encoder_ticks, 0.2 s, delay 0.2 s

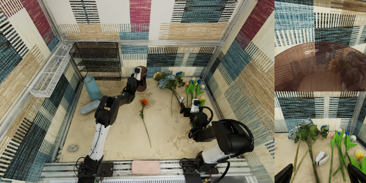R joints 2 90 12 72 3 2, 369 -307 126, 99 -4 -13, -4 -100 -2, 92. L joints -25 134 93 42 -1 0, 611 19 191, 91 -42 0, -42 -91 1, 66. Camera -115 65 884, 62 -1 -78, -2 -100 0
2065,3068,2179,2869,2085,2068,92,1759,3576,3109,2529,2040,2047,66

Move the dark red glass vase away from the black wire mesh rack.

2065,3068,2179,2869,2085,2068,92,1759,3603,3080,2570,2048,2050,25
